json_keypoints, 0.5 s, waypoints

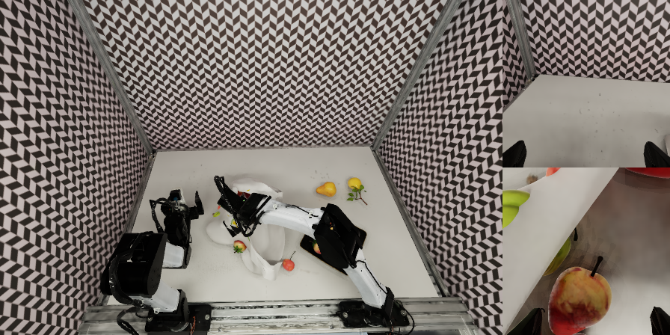R 306 113 57, 33 17 -93, 58 -81 6, 83. L 373 321 142, 99 12 -10, 12 -99 1, 92. Camera -108 65 889, 63 0 -77, -2 -100 -2
{"right": {"points": [266.6, 92.7, 168.9, 276.2, 154.4, 54.3, 335.9, 71.0, 60.5]}, "left": {"points": [254.7, 306.0, 153.9, 380.0, 265.1, 142.1, 366.3, 375.9, 141.4]}}

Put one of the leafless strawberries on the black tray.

{"right": {"points": [271.2, 104.2, 135.1, 282.7, 166.3, 20.7, 342.9, 82.3, 28.0]}, "left": {"points": [254.7, 306.0, 154.0, 380.1, 265.2, 142.3, 366.4, 375.9, 141.6]}}
